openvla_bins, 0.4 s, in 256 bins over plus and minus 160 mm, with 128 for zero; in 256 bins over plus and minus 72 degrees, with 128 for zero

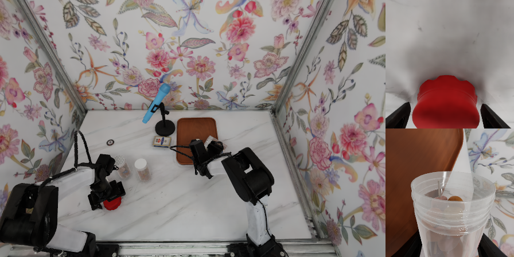R 120 98 1007, 44 -31 84, 34 -81 -47, 63. L -346 310 878, 1 67 74, 85 -39 34, 88. Camera 894, 0 -64 -76

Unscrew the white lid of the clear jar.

127 116 122 114 138 103 123 132 101 100 128 130 130 241
